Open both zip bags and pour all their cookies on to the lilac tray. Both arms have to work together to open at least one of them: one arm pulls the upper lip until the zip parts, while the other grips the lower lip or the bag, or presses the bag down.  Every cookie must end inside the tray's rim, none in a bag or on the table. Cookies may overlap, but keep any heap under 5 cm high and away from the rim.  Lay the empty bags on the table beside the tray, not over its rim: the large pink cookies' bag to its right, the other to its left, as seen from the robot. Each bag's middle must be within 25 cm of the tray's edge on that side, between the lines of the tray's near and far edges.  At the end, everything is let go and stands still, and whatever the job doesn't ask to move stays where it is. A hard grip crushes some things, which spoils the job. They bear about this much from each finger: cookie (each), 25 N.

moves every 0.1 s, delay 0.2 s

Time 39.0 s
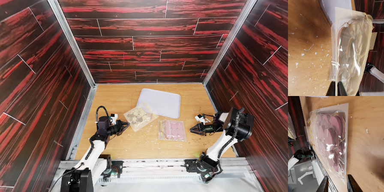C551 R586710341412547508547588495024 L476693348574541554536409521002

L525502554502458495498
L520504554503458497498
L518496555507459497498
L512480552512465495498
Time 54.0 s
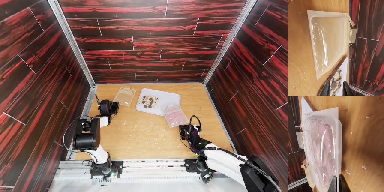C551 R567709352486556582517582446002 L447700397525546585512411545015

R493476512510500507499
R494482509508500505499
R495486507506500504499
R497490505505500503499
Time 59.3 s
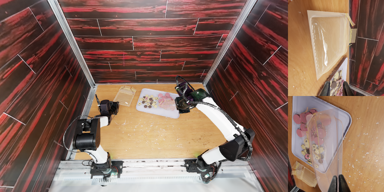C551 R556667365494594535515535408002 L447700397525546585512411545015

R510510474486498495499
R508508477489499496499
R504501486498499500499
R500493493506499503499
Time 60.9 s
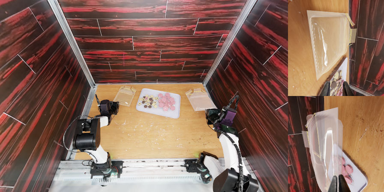C551 R611677365502552585506585448001 L447700397525546585512411544015

R520547503514483499499
R507542502512485499499
R490546498505487502499
R482555493498490506499
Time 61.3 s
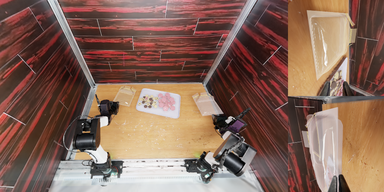C551 R629696366496543590507590458001 L447700397525546585512411544015

R483548490495493506499
R485538491494495504499
R488520494497496501514
R488512494498496501506
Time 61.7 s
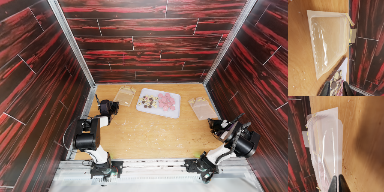C551 R627711366489544589506590456001 L447700397525546585512411544015

R488511492497497503512
R488513491496497504507
R489509481496497505507
R491505471496497505500
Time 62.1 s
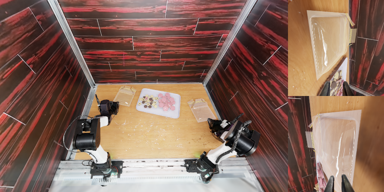C551 R628711366489544589509590457012 L447700397525546585512411544015

R491484467496497505500
R490462469498497505500
R485461477498495506500
R485471483497495508500
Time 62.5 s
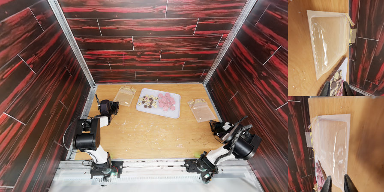C551 R630708360491545589510589456016 L447700397525546585512411544015

R482495486494495512500
R481507488494496513500
R484507491496496510500
R488503494499497507500
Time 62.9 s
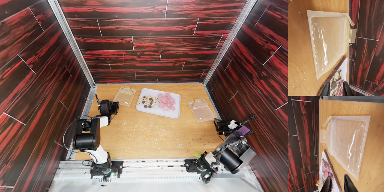C551 R630697357491545589512589456016 L447700397525546585512411544015

R490500496500497506500
R491499496500498505500
R493499497500498504500
R495499498500499503500
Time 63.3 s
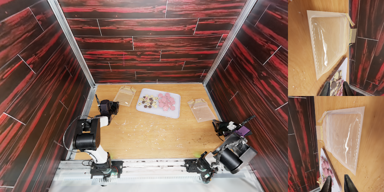C551 R628699356487547587509588454016 L447700397525546585512411544015

R497499499
hold
hold
hold
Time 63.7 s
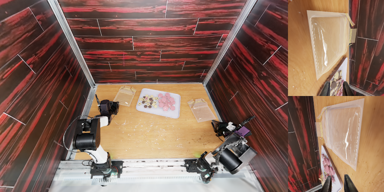C551 R626699355485546587507589454016 L447700397525546585512411544015

hold
hold
hold
hold
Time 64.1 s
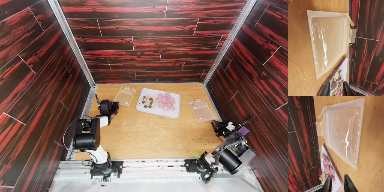C551 R626698355484546587507589454016 L447700397525546585512411544015

hold
hold
hold
hold
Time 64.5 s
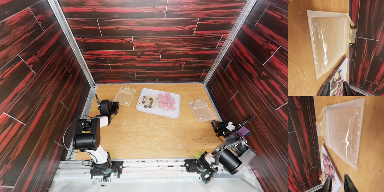C551 R626698355484546587507589454016 L447700397525546585512411544015

hold
hold
hold
hold
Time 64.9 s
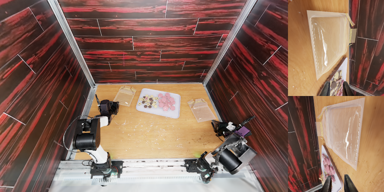C551 R626698355484546587506589454016 L447700397525546585512411544015

done
